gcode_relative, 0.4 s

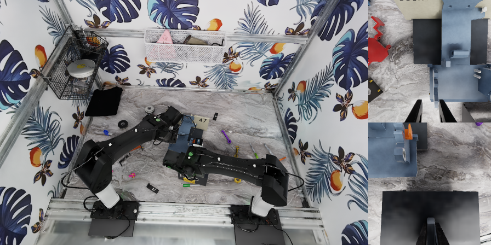R 174 -36 136, 41 -13 -90, -24 -97 3, 10. L 312 89 139, 37 -8 -93, -19 -98 0, 20. Camera -144 17 936, 56 0 -83, 3 -100 2

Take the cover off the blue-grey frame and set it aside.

T1 G91 G1 X-7.4 Y-54.8 Z8.5 A-0.3 B0.2 C1.7 S0.0
T2 G91 G1 X-0.7 Y-0.8 Z-2.5 A0.0 B0.3 C-0.3 S19.6
